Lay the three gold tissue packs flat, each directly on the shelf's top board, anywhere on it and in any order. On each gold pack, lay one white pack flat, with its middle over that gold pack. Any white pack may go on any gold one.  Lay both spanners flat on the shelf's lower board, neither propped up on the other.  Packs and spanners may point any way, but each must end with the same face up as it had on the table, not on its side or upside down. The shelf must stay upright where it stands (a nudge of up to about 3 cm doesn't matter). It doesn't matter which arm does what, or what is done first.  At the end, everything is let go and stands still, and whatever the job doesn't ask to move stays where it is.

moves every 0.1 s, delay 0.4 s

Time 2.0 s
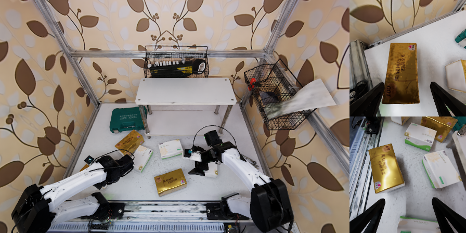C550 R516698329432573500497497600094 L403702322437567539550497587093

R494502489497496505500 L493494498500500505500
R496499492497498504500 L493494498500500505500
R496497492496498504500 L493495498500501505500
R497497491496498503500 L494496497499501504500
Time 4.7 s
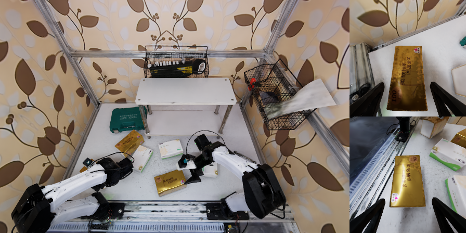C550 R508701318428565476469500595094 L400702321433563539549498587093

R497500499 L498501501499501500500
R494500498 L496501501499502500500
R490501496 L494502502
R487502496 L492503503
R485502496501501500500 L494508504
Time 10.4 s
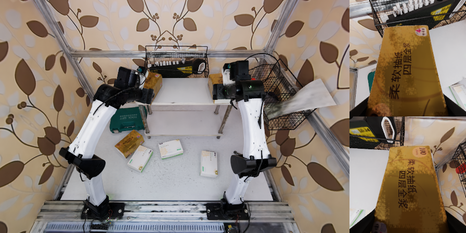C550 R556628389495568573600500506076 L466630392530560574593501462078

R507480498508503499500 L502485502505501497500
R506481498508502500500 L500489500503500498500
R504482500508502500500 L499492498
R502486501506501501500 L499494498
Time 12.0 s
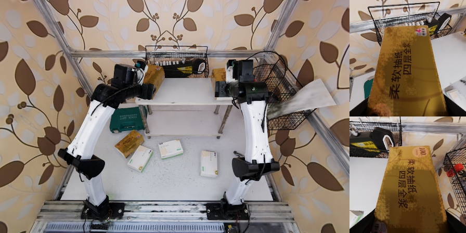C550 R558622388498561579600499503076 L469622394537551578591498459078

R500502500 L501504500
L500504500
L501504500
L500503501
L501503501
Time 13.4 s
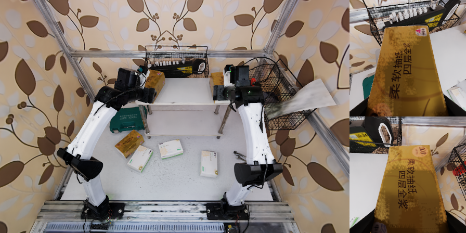C550 R557629390497562579600499504079 L469629394536555576591498459080

R503493456 L501502503
R503494442499503500500 L500501502501500500510
R503500433497506499500 L500503501500500500510
R500526427491512498500 L497504496499500501506
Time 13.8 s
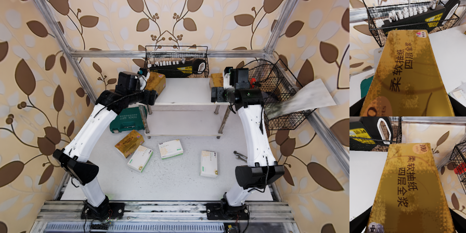C550 R557631389497562578600499504093 L469631394536552577591498459086

R495548427486517498500 L495503490
R492568432485519497500 L490500478
R495574438486522496500 L486496467
R497575443490522494500 L481494459
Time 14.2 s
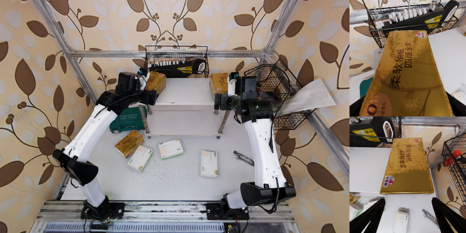C550 R558627373499560580600499502093 L469631395537551578591498458092

R499572447494521494500 L478494456500501501500
R501571450498519493500 L472512457498506503500
R503570452501517492500 L468532458496511506500
R504569455504513491500 L464556465494515507500
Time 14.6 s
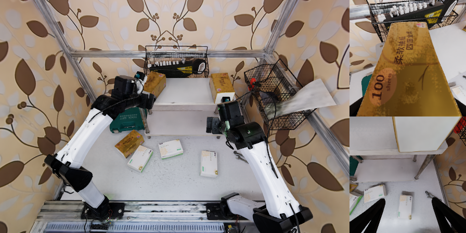C550 R551643354506569573600497495093 L466632390536553577591498459092

R505569458507510491500 L463562474495517505500
R507566464509506492500 L468564481498518502500
R508562470511503493500 L472562485500520501500
R510549483512502496500 L475561487503520499500
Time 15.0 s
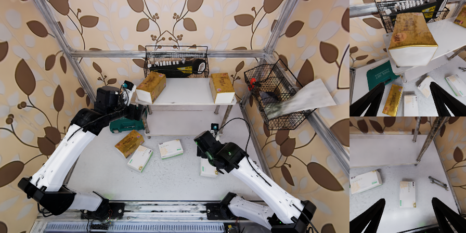C550 R543671336517573566599489487093 L454635372539553575589499455092

R510539494511502498500 L475558488506520498500
R511523502509503499500 L476560488508518497500
R511513505507503497500 L475559489510517496500
R511504505506502496500 L478556492511514496500
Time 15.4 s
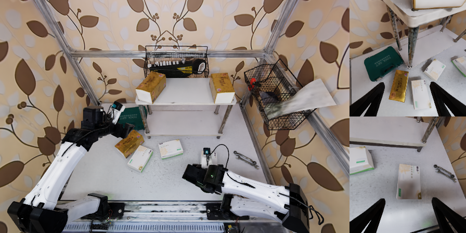C550 R541692324521571568598482489093 L440655366542559569586498449092

R512501503504502495500 L480553494511511496500
R515500501503501493500 L491544499509510497500
R516500501503501492500 L498538501507509497500
R516500500503501492500 L505523504506508497500
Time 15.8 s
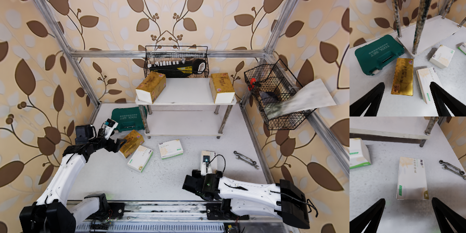C550 R540703322519567572598485488093 L425681360550558565581496442092

R517500500503501492500 L508515503504506497500
R514499499502501493500 L507506502503505498500
R511498499501501495500 L506504500501504498500
R507499499500501496500 L505504498499503497500
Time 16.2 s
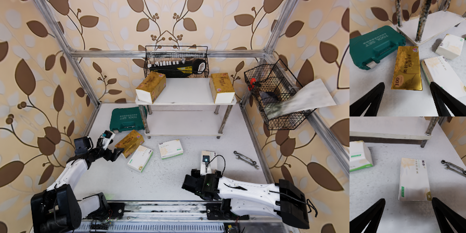C550 R539704323518566572598487487093 L419696358553554565579496439092

R504500499 L506506497497503497500
L506507496497504497500
L506508495496503497500
L505507496497503497500
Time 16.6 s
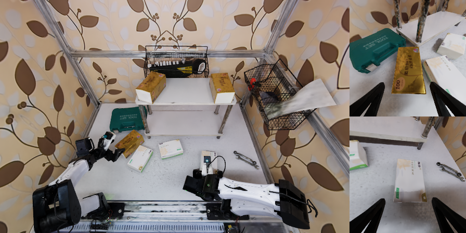C550 R543703323522563574597482486093 L420698360554551567578500437092

L504504496497502498500
L503503497
L502502497
L501502498
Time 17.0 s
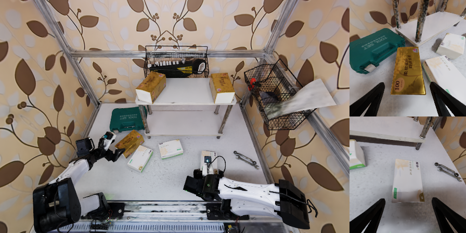C550 R544703323524563574597480486093 L420699360555550566577499436092

hold
hold
hold
hold
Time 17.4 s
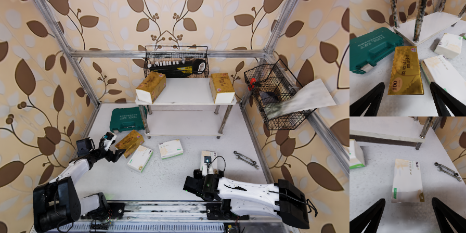C550 R544703323524563574597480486093 L421700359557551564576497435092

R499501503500499501500 L499502503501499500500
R499501505500498501500 L499504505
R500503508 L499507507502498500500
R500505510500497501500 L499509509503497501500
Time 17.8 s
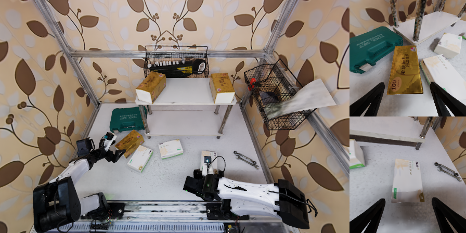C550 R544703323524563574597480486093 L421700359557551564576496435092

R500508508499497500500 L500512510504497501500
R497509505499496501500 L499515512505497502500
R495512503499496501500 L500518516505497502500
R496515502500496502500 L502522516503497502500
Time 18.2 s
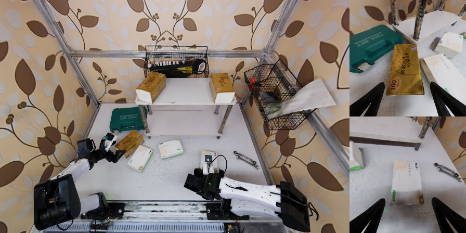C550 R545704325525563574597480484093 L422702359558551564576495435092

R499518504500497503500 L503521517503496502500
R501519506500497504500 L502518517504496502500
R497519509501497508500 L500514514503496501500
R490518512502496512500 L497510512503496501500
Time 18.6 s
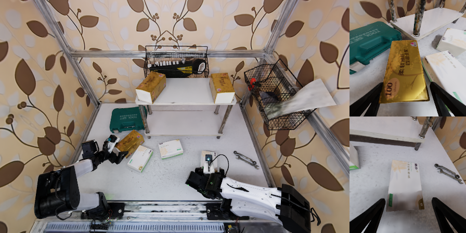C550 R546706326525562574597479485093 L423709361559551563575495434092

R486518513503496517500 L496502510504496502495
R484517514503496521500 L495498508504496502495
R485515510502495517500 L496497507503496502491
R486512507501495512500 L495498506502496501491
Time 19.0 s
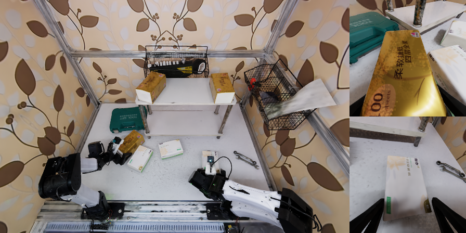C550 R549713328524562574597481484093 L426717363559552562575494434092

R485506505501494507495 L496498505501496501491
R487502504501495505495 L496498505501497501491
R489499503501496505491 L497495503500497501491
R490499503501496505491 L497491500499498501491
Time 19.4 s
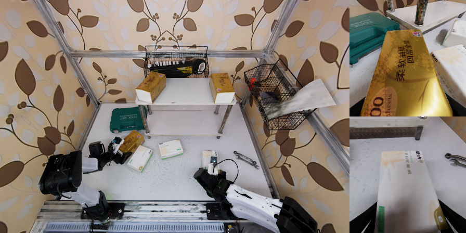C550 R550719330517564575598494482093 L426718364559551563575495434084

R491499502501497504491 L498482498497498500491
R491500502500497504491 L498472496496498500491
R494497500499497503491 L494459490497497499495
R497493499499498502491 L489449486499495499495
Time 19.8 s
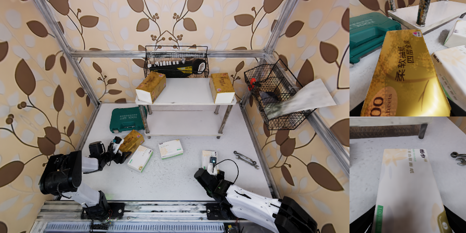C550 R548720330514564575599496484085 L425718364557551564576495436077

R499482497498499500491 L493440477499496498495
R501472497498499498495 L499435471498497497506
R501447504500500498495 L514429468499503496500
R502430509502501498495 L525426465499507496500
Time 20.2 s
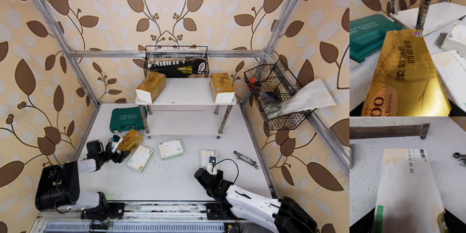C550 R547720331512565575599498486079 L425710362555553564578494438076

R504417510503500497506 L538425467500512495500
R507414509504498495500 L547423469500516495500
R510415505503496494500 L553423476501518495500
R512416503503495494500 L554422483502518495500
